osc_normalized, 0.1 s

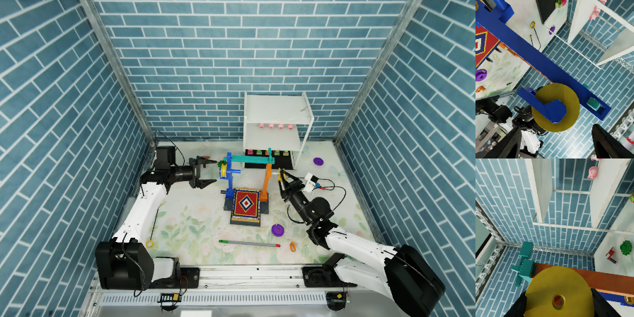R 306 -121 255, 88 46 14, 16 -1 -99, 55. L 315 144 279, 30 -90 -32, 64 -5 76, 70. Camera -122 58 892, 63 -1 -78, -1 -100 0

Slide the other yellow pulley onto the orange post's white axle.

[0.007, -0.004, 0.000, 0.006, -0.001, -0.021, 0.69, 0.000, 0.000, 0.000, 0.000, 0.000, 0.000, -0.53]
